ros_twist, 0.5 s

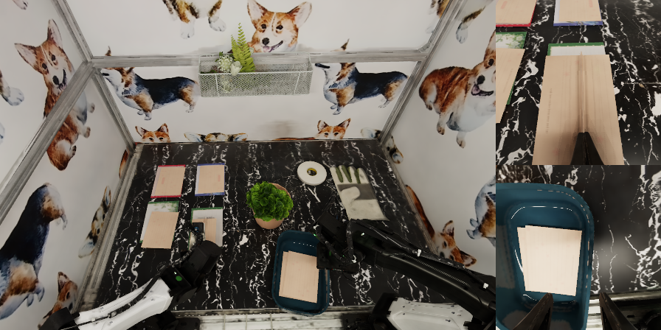R 149 -168 120, 17 4 -98, -16 -98 -7, 47. L 227 207 66, 75 0 -66, 0 -100 0, 2. Camera -121 66 894, 64 -1 -77, -2 -100 -1

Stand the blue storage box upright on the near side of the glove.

right_twist: {linear: {x: 0.001, y: 0.000, z: 0.000}, angular: {x: 0.00, y: -0.01, z: 0.01}}
right_gripper: {position: 0.046}
left_twist: {linear: {x: 0.003, y: -0.001, z: -0.002}, angular: {x: 0.00, y: 0.01, z: 0.00}}
left_gripper: {position: 0.000}
